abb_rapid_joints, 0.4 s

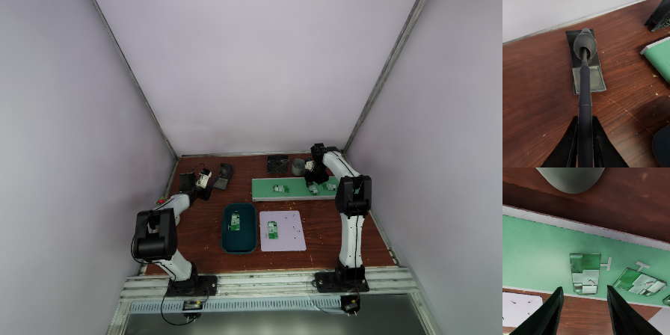R joints 2 130 114 -70 1 -10, 449 -286 70, 1 0 -100, 21 -98 0, 55. L joints 4 96 53 -4 18 20, 429 279 91, 65 -28 -71, -41 -91 -1, 16. Camera -106 35 898, 64 1 -77, -2 -100 -3
T_ROB_R: MoveAbsJ [2.4,129.9,113.8,-69.9,1.1,-9.9], vmax, fine, tool0;
T_ROB_R: g_MoveTo 55.1;
T_ROB_L: MoveAbsJ [4.2,96.0,53.4,-4.1,18.4,20.4], vmax, fine, tool0;
T_ROB_L: g_MoveTo 16.2;

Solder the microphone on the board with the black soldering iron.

T_ROB_R: g_MoveTo 56.4;
T_ROB_L: MoveAbsJ [2.9,102.6,59.9,-4.5,18.5,20.5], vmax, fine, tool0;
T_ROB_L: g_MoveTo 0.0;
